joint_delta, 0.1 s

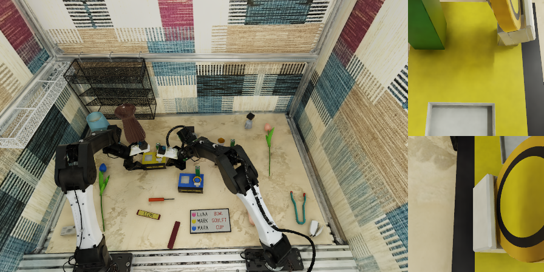R joints 36 140 106 -25 -38 -46, 404 104 27, -3 74 -68, 100 3 -1, 0. L joints 4 129 92 -52 43 91, 428 221 31, 4 -67 -74, -100 -6 0, 77. Camera -116 -60 887, 62 -1 -78, -3 -100 -1

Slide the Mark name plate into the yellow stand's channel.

R485484468511482477500 L505504507489499514489
